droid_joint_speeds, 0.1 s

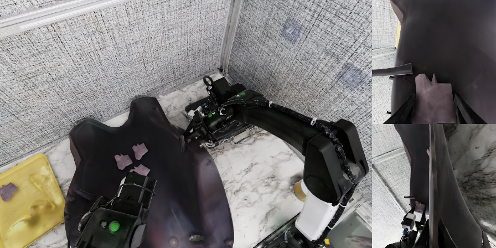R joints 2 111 84 -43 -61 47, 414 -148 179, 16 87 -47, -47 -35 -81, 11. L joints -43 100 87 -67 -40 13, 328 144 194, 52 40 -75, -60 -46 -66, 50. Camera 152 -2 752, 46 -27 -85, -51 -86 -1

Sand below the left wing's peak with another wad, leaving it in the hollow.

[0.00, 0.00, 0.00, 0.00, -0.01, 0.00, 0.99, 0.40, -0.30, 0.13, -0.13, 0.49, 0.47, 0.89]
